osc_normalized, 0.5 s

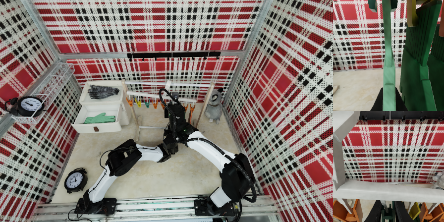R 439 -92 326, 99 5 -14, 5 -100 -1, 18. L 428 -93 172, 100 0 6, 0 -100 -4, 8. Camera -122 -62 885, 67 1 -75, 1 -100 0

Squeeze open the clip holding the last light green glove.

[0.002, -0.003, 0.005, 0.002, -0.006, -0.013, 0.88, -0.003, 0.000, -0.002, -0.001, 0.007, -0.003, 1.00]
